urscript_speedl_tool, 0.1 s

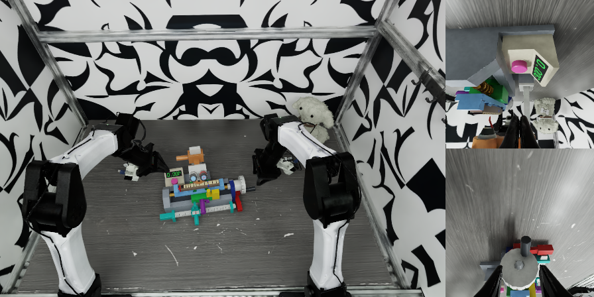R 120 763 508, -27 96 -6, 16 -2 -99, 40. L -197 739 524, 63 77 8, -12 0 99, 0. Camera 861, 0 77 64, 100 0 0

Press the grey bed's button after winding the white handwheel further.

speedl(in_tool([0.000, 0.000, 0.000, 0.00, 0.00, 0.00]), a=5) # right
rq_move(142) # right
speedl(in_tool([0.000, 0.000, 0.000, 0.00, 0.00, 0.00]), a=5) # left
rq_move(255) # left
